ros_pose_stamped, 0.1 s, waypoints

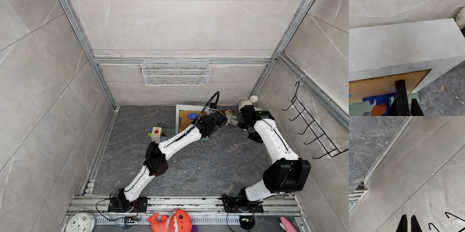R 285 -429 244, 6 -74 -67, 65 -48 59, 7. L 401 -143 236, 76 -20 -61, -25 -97 0, 13. Camera -120 63 901, 64 0 -77, 0 -100 0
right_pose: {position: {x: 0.2845, y: -0.4290, z: 0.2436}, orientation: {x: 0.854, y: 0.329, z: -0.113, w: 0.388}}
right_gripper: {position: 0.0071}
left_pose: {position: {x: 0.4009, y: -0.1431, z: 0.2359}, orientation: {x: 0.891, y: -0.114, z: 0.435, w: 0.056}}
left_gripper: {position: 0.0126}

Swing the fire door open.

right_pose: {position: {x: 0.2846, y: -0.4288, z: 0.2429}, orientation: {x: 0.854, y: 0.329, z: -0.112, w: 0.387}}
right_gripper: {position: 0.0062}
left_pose: {position: {x: 0.3821, y: -0.1375, z: 0.2349}, orientation: {x: 0.884, y: -0.158, z: 0.433, w: 0.076}}
left_gripper: {position: 0.0000}
